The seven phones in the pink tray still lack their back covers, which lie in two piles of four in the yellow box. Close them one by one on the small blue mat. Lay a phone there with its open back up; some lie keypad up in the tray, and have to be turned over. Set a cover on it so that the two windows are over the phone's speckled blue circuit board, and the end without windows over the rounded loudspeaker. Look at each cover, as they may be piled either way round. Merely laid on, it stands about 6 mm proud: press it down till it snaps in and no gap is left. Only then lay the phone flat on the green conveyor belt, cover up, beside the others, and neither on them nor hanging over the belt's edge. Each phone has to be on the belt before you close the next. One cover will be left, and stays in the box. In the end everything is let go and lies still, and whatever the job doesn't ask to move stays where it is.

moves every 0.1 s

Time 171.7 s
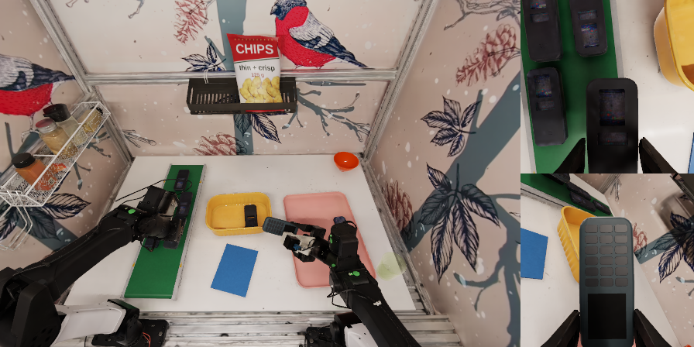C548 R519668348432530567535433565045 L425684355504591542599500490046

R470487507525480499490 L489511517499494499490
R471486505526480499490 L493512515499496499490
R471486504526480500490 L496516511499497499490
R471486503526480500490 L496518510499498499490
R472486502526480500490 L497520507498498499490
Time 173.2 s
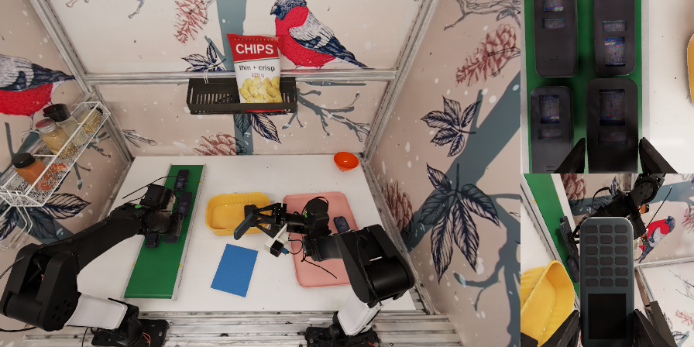C548 R491660355401499515502401512045 L420692363501591542600500498046

R487503499508492499490 L501519492494500500490
R488504500507493499490 L500519491493500500490
R489504501506494499490 L500520491493500500490
R489507501504494499490 L501520491493500500490
R492509501501496499490 L501519491493500500490
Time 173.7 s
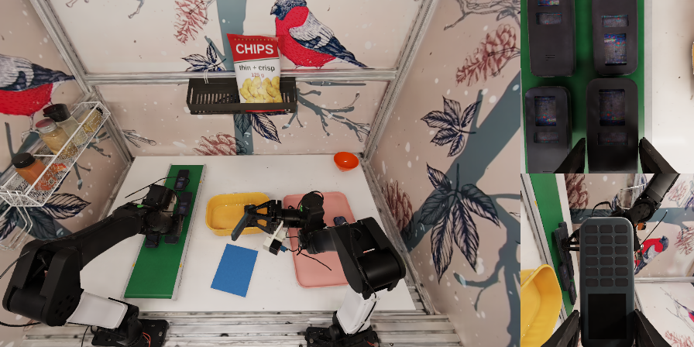C548 R488658355400498505502400500045 L420694363500591540600501498046

R494509500 L501517491494500499490
R496509499 L501515491495500499490
R496509500497501499490 L501514491495500499490
R496509501497502499490 L500514491495500499490
R496509501497502499490 L500514490494500500490
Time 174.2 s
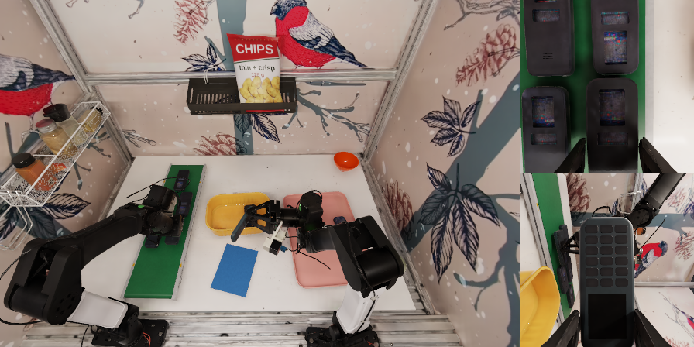C548 R487659354400498502502400498045 L420695363500592539600501498046

R497509502496502499490 L500513491495500500490
R499508502496502499490 L500508494496500500490
R500506502497502499490 L500504496
R500503501
R500503500
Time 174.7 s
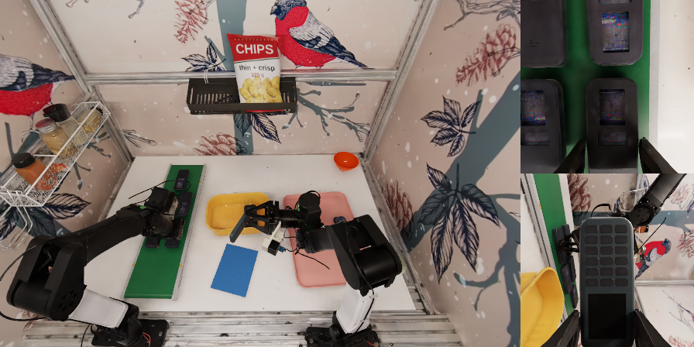C548 R486660355400499504501400501045 L420698361501593536600501497046

R500502499
hold
hold
hold
hold
hold
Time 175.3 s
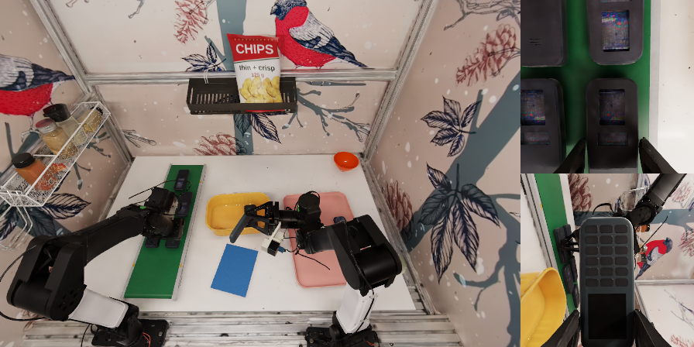C548 R486661355400500504500400501045 L420698361500593536600501497046

L500500500500500500517
L500499500500500500517
L500499500500500500512
hold
L500492502503500499500
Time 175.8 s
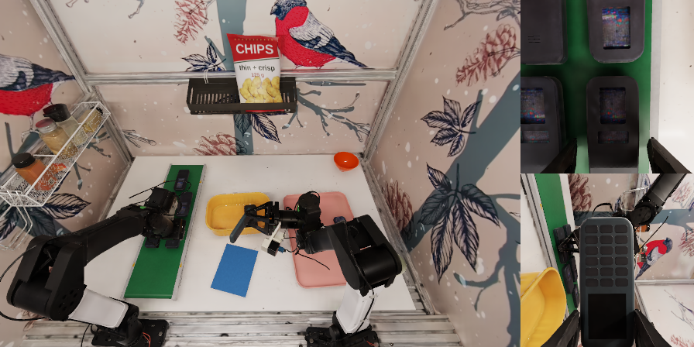C548 R486661355400500504500400501045 L420698361500594535600501497062

L501485504506500498500
L501475506509500498500
L501466507511500497500
L504458504507501494524
L507453501503502491524
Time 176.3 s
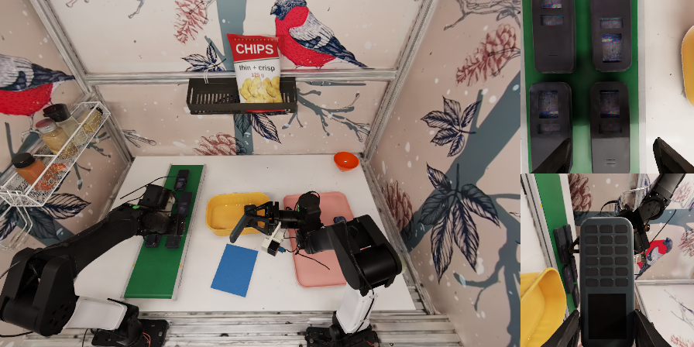C548 R486661355400500504500400501045 L421689362504590542600497497079

L512458497499504485513
L516468490496506480500
L519479484493508476500
L523483483493510474500
L526481485494511473500
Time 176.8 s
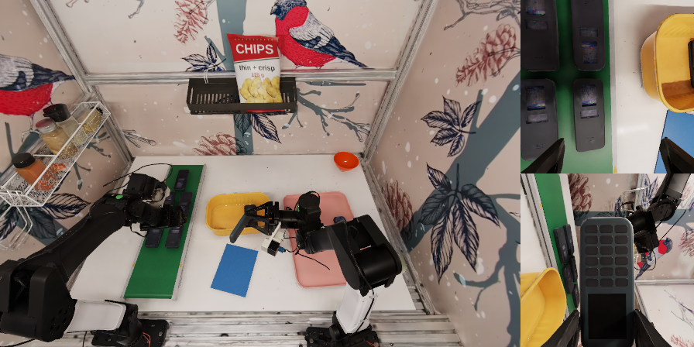C548 R486661355400500504500400501045 L425679360527589536596473496085

L528478486495511472500
L529476488496511471500
L529477488496511471500
L530479487496511471500
L531480487496511471500
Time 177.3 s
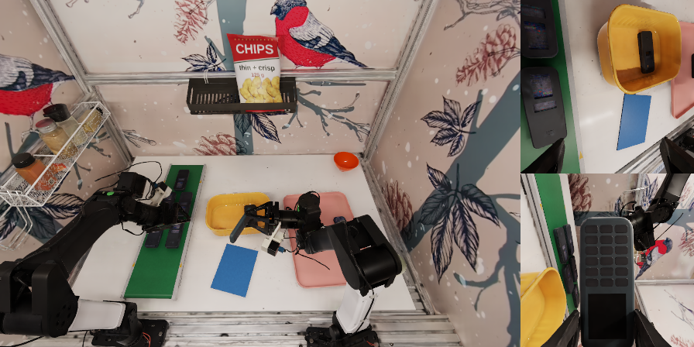C548 R486661355400500504500400501045 L433673356557578527582443492085

L532480487496511470500
L532481487496510470500
L533482486495510470500
L533484485495509469500
L535485485495509469500
